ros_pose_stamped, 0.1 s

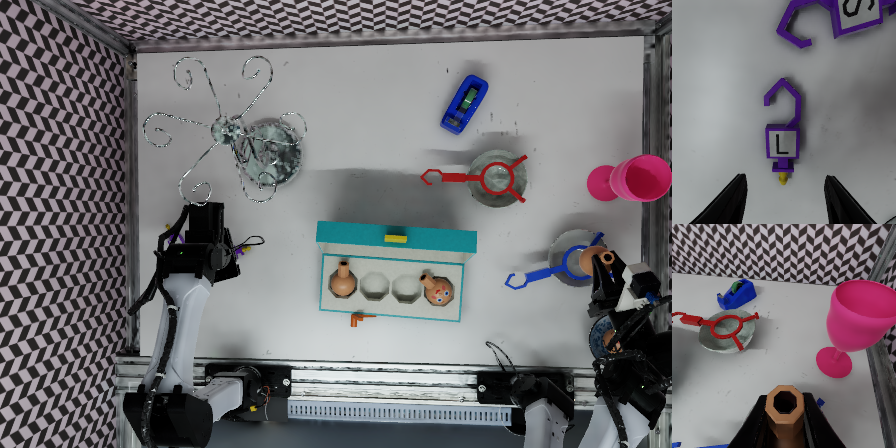R 291 -395 170, 89 20 -40, 21 -98 -1, 22. L 291 337 65, -5 17 -99, 97 26 0, 51. Camera 377 -4 1071, -2 10 -99, -1 -100 -10
right_pose: {position: {x: 0.2907, y: -0.3953, z: 0.1696}, orientation: {x: -0.833, y: -0.087, z: -0.543, w: 0.062}}
right_gripper: {position: 0.0222}
left_pose: {position: {x: 0.2906, y: 0.3374, z: 0.0650}, orientation: {x: -0.605, y: -0.791, z: -0.051, w: 0.069}}
left_gripper: {position: 0.0508}

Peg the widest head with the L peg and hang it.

right_pose: {position: {x: 0.2907, y: -0.3950, z: 0.1694}, orientation: {x: -0.833, y: -0.087, z: -0.542, w: 0.062}}
right_gripper: {position: 0.0155}
left_pose: {position: {x: 0.2906, y: 0.3377, z: 0.0650}, orientation: {x: -0.605, y: -0.791, z: -0.052, w: 0.070}}
left_gripper: {position: 0.0517}
